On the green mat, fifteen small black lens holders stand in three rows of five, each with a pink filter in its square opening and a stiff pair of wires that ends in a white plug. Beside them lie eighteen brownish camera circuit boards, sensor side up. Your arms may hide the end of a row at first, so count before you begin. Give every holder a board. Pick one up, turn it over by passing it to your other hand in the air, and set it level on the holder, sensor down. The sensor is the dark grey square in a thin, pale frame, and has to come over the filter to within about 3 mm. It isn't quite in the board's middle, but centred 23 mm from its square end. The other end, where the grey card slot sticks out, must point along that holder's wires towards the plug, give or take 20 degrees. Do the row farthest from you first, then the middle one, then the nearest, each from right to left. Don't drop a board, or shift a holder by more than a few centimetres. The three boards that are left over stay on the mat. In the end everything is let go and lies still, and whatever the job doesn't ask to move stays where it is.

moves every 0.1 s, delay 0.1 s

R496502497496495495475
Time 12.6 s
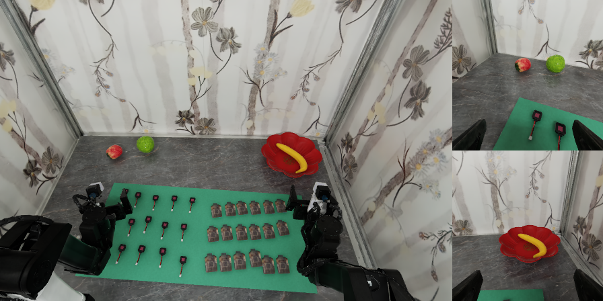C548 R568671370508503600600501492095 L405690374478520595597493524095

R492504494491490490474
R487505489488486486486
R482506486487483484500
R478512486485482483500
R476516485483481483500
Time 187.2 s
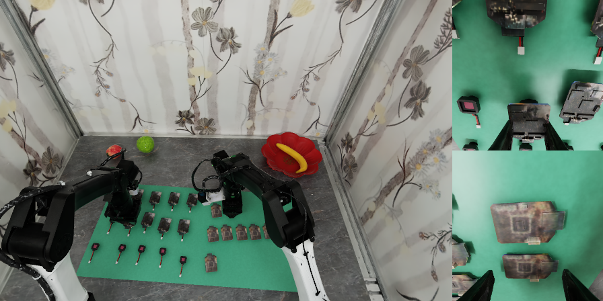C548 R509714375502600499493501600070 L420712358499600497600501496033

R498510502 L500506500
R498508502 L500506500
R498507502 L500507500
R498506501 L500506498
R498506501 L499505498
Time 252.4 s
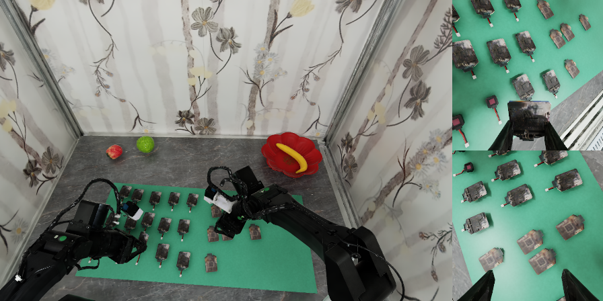C548 R500691349455588513541507591070 L440692329549583527582466454033

R512532503501480477500 L483523499485489518490
R512533502500480477500 L483523499486489518490
R512531501499481478500 L484523499486490518490
R511524498498486483500 L487516499490492514490
R510521496497486485500 L488513499491493514490
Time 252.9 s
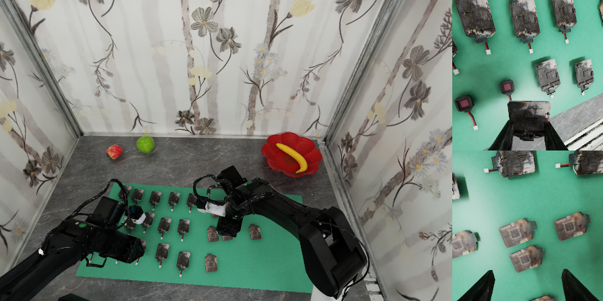C548 R502701353475596509518496598070 L436702328529594516592477468033

R510519496496487486500 L490510500492494513490
R508519497495487486500 L491510499491494513490
R508517494495490488500 L492508498492495510490
R509515492494490488500 L492506497492495511490
R509514491494490487500 L492506496491496512490
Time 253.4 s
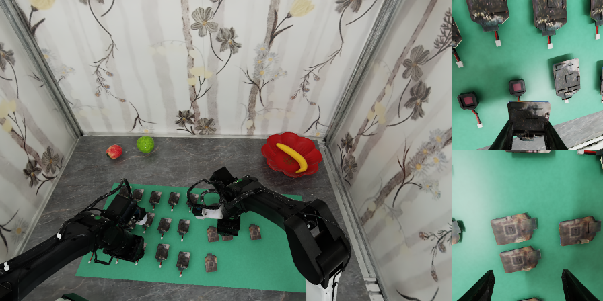C548 R503706354486599507503493600070 L434706329518598510596485475033

R508515493494488486500 L493507495490496514490
R509515492493491488500 L492506494491496512490
R511514490493491488500 L491505493491496512490
R512513490493491487500 L491505494491496512490
R510511490493493489500 L492503494492497510490
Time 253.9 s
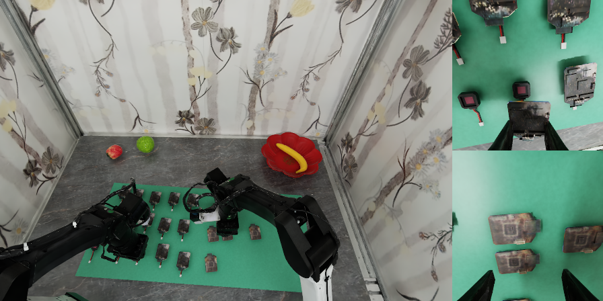C548 R503708355495600506490494599070 L434709330507600504598494479033

R509510489493496491500 L492501493494498508490
R510509489493499493500 L491499492496498506490
R510507489493500494500 L492499492496499506490
R509507490494500495500 L493499492496500505490
R508507490494500495500 L493499492496500505490
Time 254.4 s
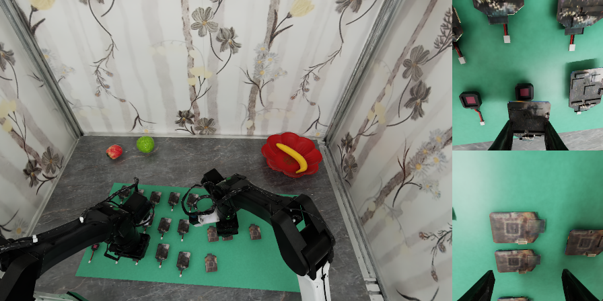C548 R503709354498600505486495599070 L434709330503600502598497481033

R507507491494501496500 L494499494496500504490
R506505493496501497500 L496499495497500503490
R503502496497501498500 L497500497
R502500498 L498501498
hold
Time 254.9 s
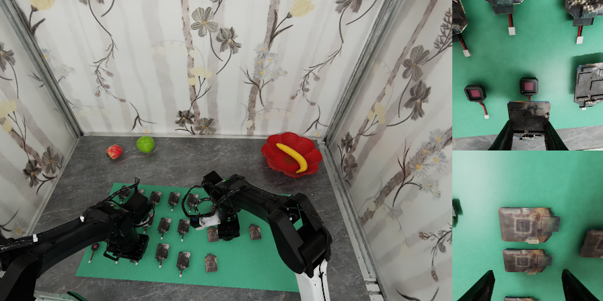C548 R505710352502600500485501599070 L432709328500600499598500481033

hold
hold
hold
R500505500 L502501507500500500490
R500510500500503501500 L503502513499500501490
R499510500 L503502513
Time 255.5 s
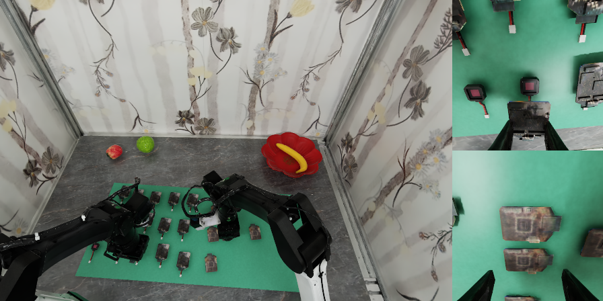C548 R505711352502600499486501599070 L433709329499600498598501481033

R499512500 L502503512499500501490
R500512500 L501503510
R500512499 L501503510
R500512499 L500505507
R500511499 L500507505
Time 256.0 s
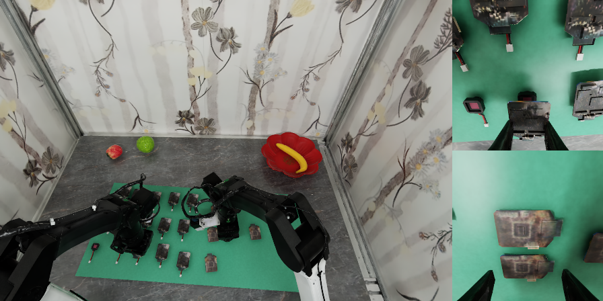C548 R504713352502600500487501599070 L434711332497600496598502481033

R500510499 L500506504
R500509499 L499507503
R500509499 L498508501
R500508498 L498509500
R500507498 L497509499
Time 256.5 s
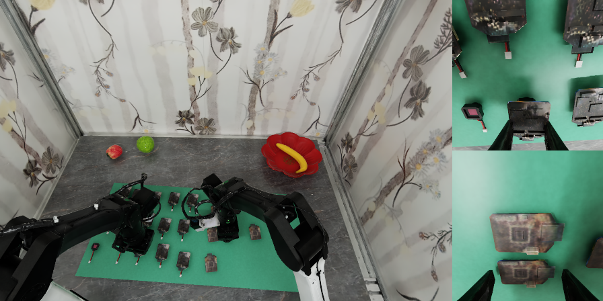C548 R504715352502600500487500599070 L435712334498600497598501481033

R500506498 L497509498
R500505499 L496507497
R500505499 L496506497
R501505498 L496506496
R500503498 L496506496
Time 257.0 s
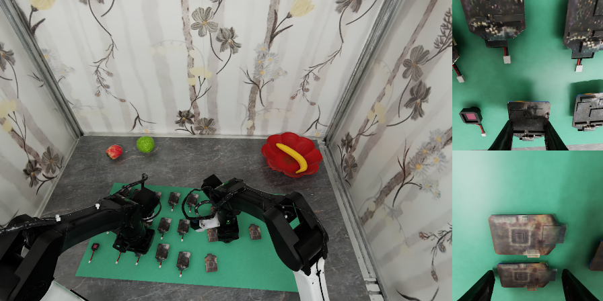C548 R505716352502600500488501599070 L435713334498600497598501481033

L497504497
L498502499
hold
hold
hold
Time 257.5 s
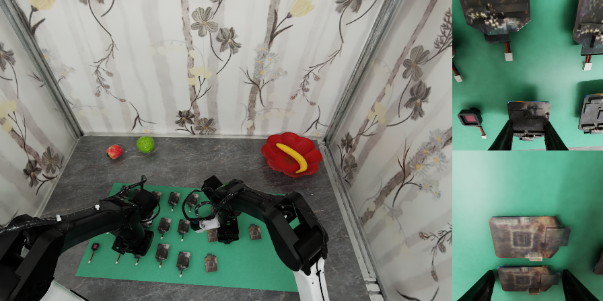C548 R504716352501600499488501599070 L434714333498600497598502481033

hold
hold
R500500500500500500473 L500500500499500501521
R500500500500500500473 L500500500499500501521
R500500500500500500486 L500500500499500500515
R500500500500500500492
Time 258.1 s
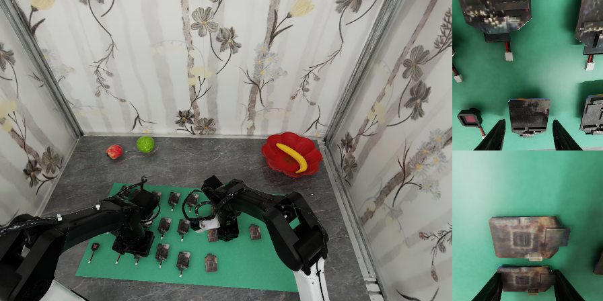C548 R504716352501600499488501599051 L433714333497600496598502481052

R500500500500500500492 L502498501
R500500500500500500492 L502499501
L502499501
L502498501
R500492500 L501491501
R500486500 L501484501
R500474500 L501474501
R499463501 L500467499
R498461502501506506490 L501468497505502493500
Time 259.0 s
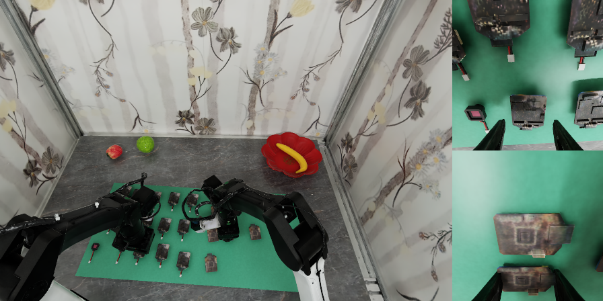C548 R505714352503600498488502599051 L434709335497600497598502481052

R498463500500513512490 L501473495509504487500
R497462497500518516490 L504476492511506483530
R497461496499521518490 L508479492512508481530
R493461495498522520490 L514479494513510480516
R488460495497521522490 L519477497514511479500
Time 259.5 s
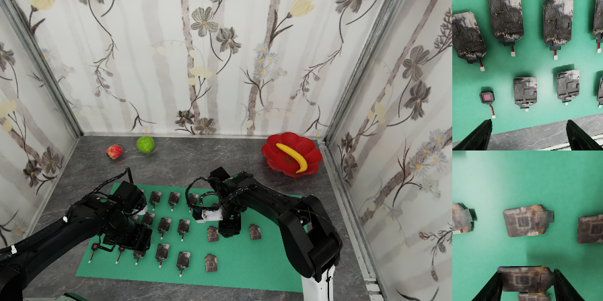C548 R504704350488599497507504600051 L434698333515598511596488476082

R486460494497521523490 L522475499516512478500
R485459493496521523490 L524474500517513478500
R484459492495520524490 L525474501518513478500
R483458493494520524490 L527474501519514479500
R482458493493519525490 L528473502520514479500
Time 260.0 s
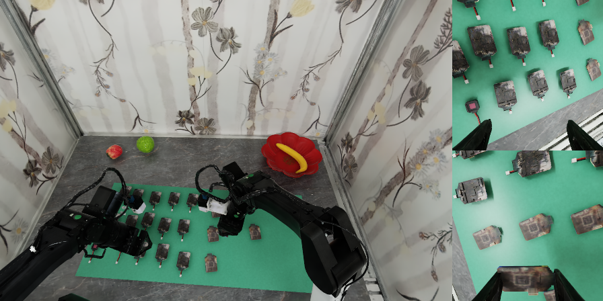C548 R501693346465593496530516594051 L440689332539589525588472461082

R482458493493519525490 L529471503521515479500
R481457493492517526490 L529470504522515479500
R480456493492517527490 L529468504522515480500
R480455494491515527490 L529467503523516480500
R480455494490514528490 L529466504524516481500
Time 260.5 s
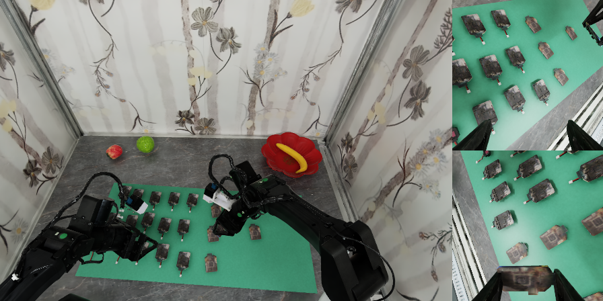C548 R497684342442581495545537581051 L448681331561572534574464443082

R479453494490513528490 L529465503526516481500
R479453493489512528490 L530464503527517481500
R479451493489511528490 L531462502528517482500
R479450493488510529490 L531460502528518483500
R479450493488508529490 L531459500529518483500
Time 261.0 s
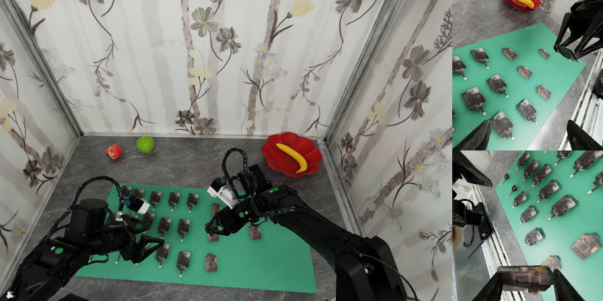C548 R491674337422562494546563563051 L456674332577551538558467426082

R480449493487506529490 L530458499530518483500
R479448493487505529490 L529459497531518484500
R479447491488504529490 L529457497532518484500
R480448491488501528490 L527458497532517485500
R480448491489499527490 L525460496532516486500
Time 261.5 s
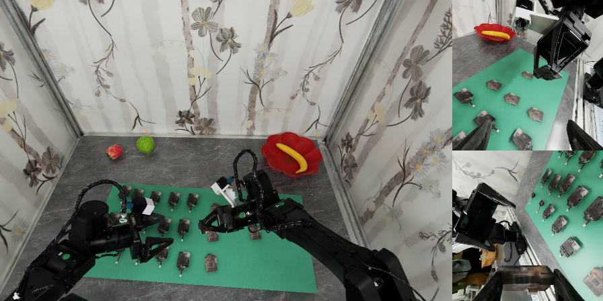C548 R486666334408538492533586538051 L465665332590529534540481410082

R482451493491497525490 L520466495530514488500
R485456493493497522490 L517469494528513489500
R487460494494496520490 L514472494527513489500
R489464495495496519490 L512472493527513489500
R490470496495495518490 L511475492526512490500
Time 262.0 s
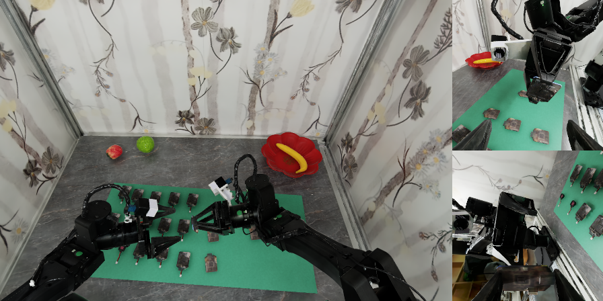C548 R481659332402516488514597519051 L471661333595514527527496404082

R491474496495495517490 L509476491525512491500
R492474496499496514490 L508477491521509492500
R492474495504497511490 L508480491517507494500
R493474495508498509490 L508483491514505495500
R493478496509499507490 L508487492511504496500
